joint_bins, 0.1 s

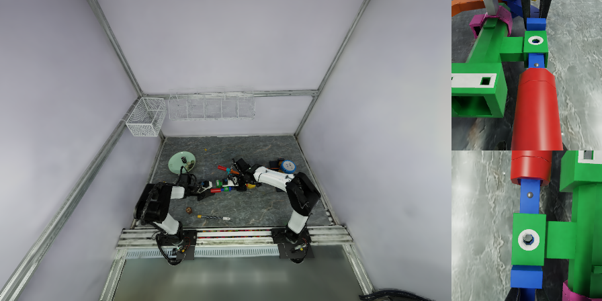R joints 40 103 67 -36 -22 -54, 253 -4 56, -2 48 -88, 99 12 4, 12. L joints -6 93 26 6 59 60, 242 129 34, 14 -88 -45, -99 -14 -2, 30. Camera -108 38 889, 62 0 -78, -2 -100 -1

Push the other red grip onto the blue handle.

128 128 128 128 129 128 0 128 126 129 123 129 130 81
